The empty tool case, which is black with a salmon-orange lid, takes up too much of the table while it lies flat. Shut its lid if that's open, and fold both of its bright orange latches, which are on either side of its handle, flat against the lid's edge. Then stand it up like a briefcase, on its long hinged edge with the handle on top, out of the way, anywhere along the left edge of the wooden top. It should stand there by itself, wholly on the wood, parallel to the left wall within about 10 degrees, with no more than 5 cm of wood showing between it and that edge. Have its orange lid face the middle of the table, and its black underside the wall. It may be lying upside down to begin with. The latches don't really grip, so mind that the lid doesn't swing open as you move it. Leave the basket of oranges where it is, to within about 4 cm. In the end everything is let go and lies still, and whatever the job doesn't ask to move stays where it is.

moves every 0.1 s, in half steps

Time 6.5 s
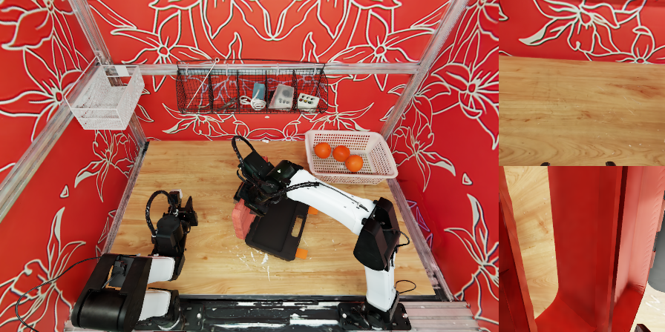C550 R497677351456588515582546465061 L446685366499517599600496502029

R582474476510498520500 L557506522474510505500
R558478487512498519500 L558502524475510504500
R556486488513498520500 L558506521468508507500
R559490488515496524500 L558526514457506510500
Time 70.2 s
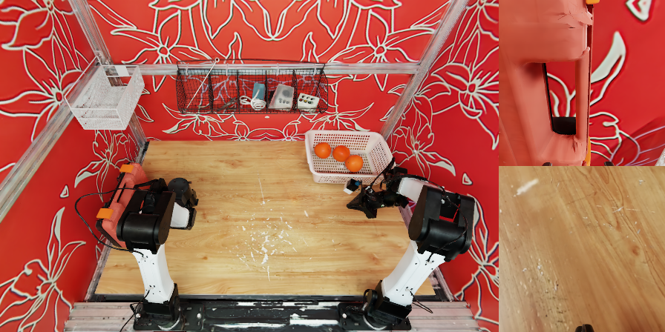C550 R595706369442577524540501592000 L405675368402499519501400500027

hold
hold
hold
hold
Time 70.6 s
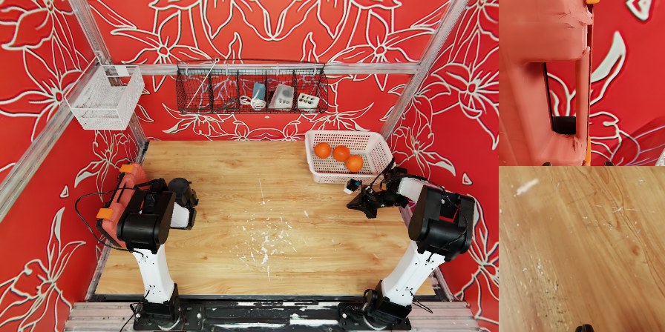C550 R595706369442577524540501592000 L405675368402499519501400500027

hold
hold
hold
hold
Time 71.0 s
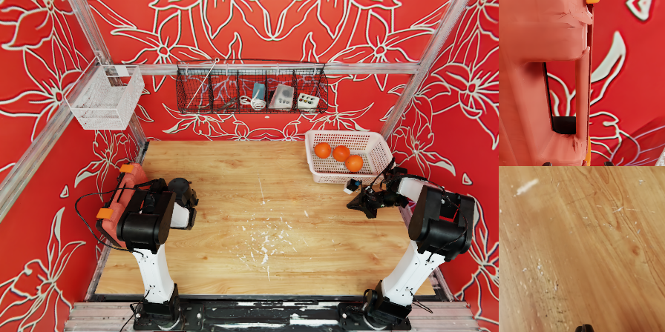C550 R595706369442577524540501592000 L405675368402499519501400500027

hold
hold
hold
hold
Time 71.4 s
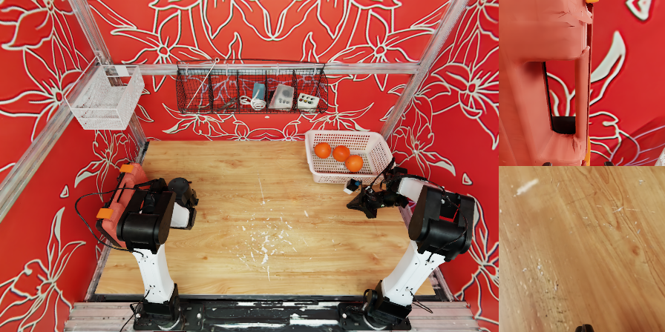C550 R595706369442577524540501592000 L405674368402499519501400499027

done
